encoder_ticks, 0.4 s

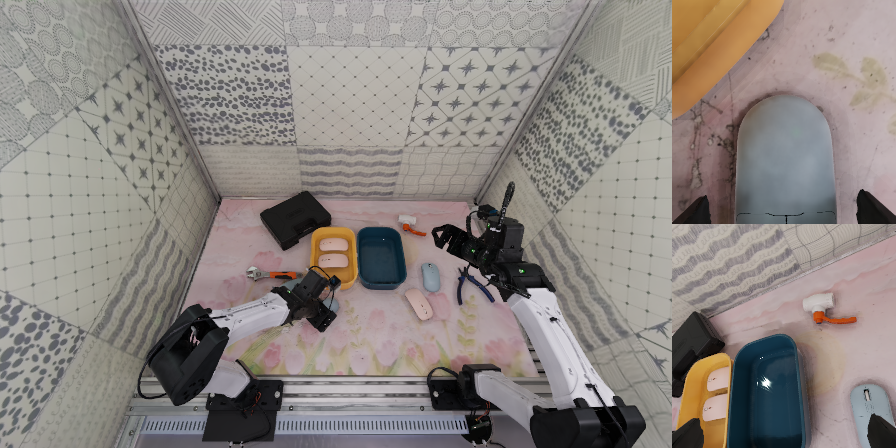R joints 2 62 61 -33 -11 27, 340 -257 273, 81 22 -55, -8 -88 -47, 93. L joints -41 82 39 -21 1 5, 227 102 36, 30 -31 -90, -72 -70 0, 83. Camera -109 63 883, 63 -1 -78, 0 -100 1
2071,2748,2747,1670,1920,2353,93,1586,2982,2490,1805,2058,2107,83

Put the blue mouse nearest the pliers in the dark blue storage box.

2071,2748,2747,1670,1920,2353,93,1585,3025,2491,1851,2056,2101,83
